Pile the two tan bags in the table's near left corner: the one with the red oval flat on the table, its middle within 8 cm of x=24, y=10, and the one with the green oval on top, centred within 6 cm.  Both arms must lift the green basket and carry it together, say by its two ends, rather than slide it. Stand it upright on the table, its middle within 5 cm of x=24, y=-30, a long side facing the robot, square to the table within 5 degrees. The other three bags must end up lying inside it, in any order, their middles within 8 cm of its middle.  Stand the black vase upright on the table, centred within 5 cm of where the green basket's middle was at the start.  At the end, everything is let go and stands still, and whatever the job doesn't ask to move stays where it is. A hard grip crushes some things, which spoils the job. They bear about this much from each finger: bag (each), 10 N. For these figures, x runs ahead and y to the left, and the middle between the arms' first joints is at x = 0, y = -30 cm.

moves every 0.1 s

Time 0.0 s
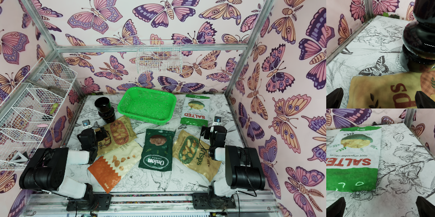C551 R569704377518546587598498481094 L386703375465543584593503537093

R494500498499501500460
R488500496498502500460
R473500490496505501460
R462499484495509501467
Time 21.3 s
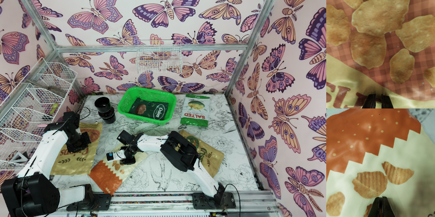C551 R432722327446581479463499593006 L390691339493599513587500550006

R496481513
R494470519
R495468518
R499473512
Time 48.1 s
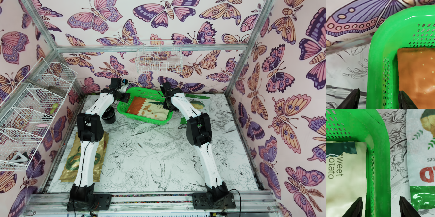C551 R511704413512592538597498475050 L426704442509579560595510471049

R500504500 L500497500
R500503499 L500497500
L500497500
L500497500
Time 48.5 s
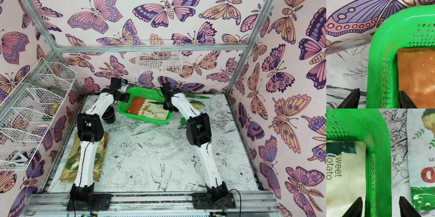C551 R511705413512592538597498475050 L426704442509579560595510471049

L500497500
R500500499500500500466 L500497500501500499467
R500501499500500500466 L500498500501500499467
R500500499500500500482 L500497500501500500483
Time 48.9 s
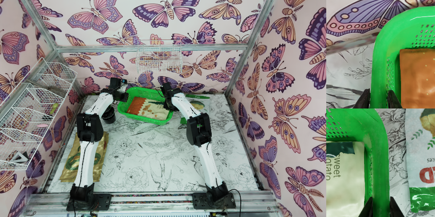C551 R511704414512592538597497474022 L425704443509579561596510473022

R498500499500500501495 L504497499500501500495
R498499499500500501495 L504497499500502500495
R499499499500500500495 L502496499500501500495
R499494499500500500505 L502491499500501500505
R499489499 L501486499
R500475499 L500472499
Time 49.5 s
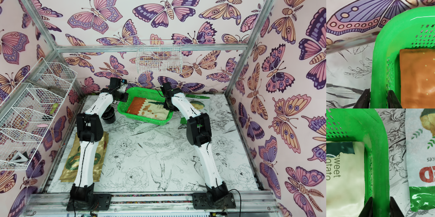C551 R511704413512592537597498474022 L425703442509580560596509473022

R500462500 L500459501
R501462501 L501460502
R504472497 L504476500
R506493491495501497500 L506505496495502501500
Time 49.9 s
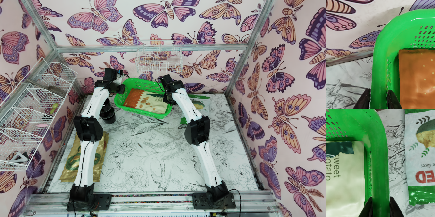C551 R510690417508590543597503475022 L423684444508575566596511475021

R506506489493501496500 L507523495493502501500
R506511489494501496500 L507528495493502501500
R506507491495501496500 L507522497495502501500
R505501494498501497500 L507512500498503501500
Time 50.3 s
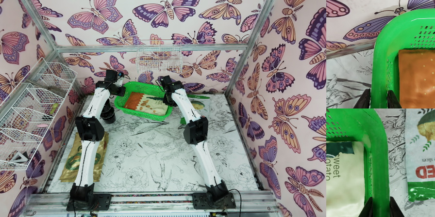C551 R510693414509593537597501475022 L423689442508579560596509475021

R506494497501501496500 L507504503
R505495498501501497500 L506504504
R505496498501501497500 L506504503
R505493499501500497500 L505501503
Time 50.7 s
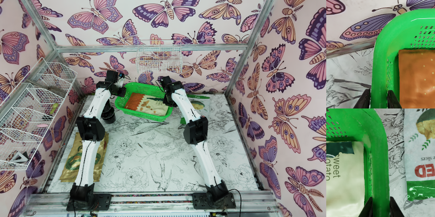C551 R510695414510593536597500474022 L424691442509580560596509474021

R504491499502500498500 L505497502
R504490500502500498500 L504496502
R502493500 L503497502
R501495501 L501497501
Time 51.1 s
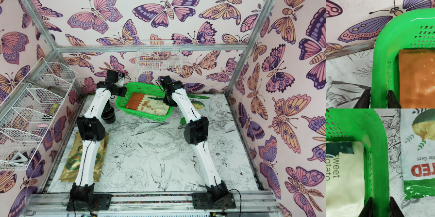C551 R511693413512592536596498473022 L425690442510579560596508473021

R500497501 L500498501
R500498501
R499498501
hold
